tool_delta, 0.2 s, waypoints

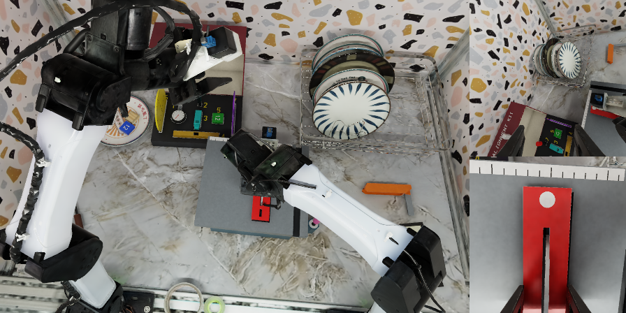R 76 745 291, 4 94 33, 99 -1 -10, 39. L -19 444 379, 75 48 46, 25 44 -86, 48. Camera 887, 1 90 43, 100 -1 0

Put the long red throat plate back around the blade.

R499502497502501500461 L500500500500500500501
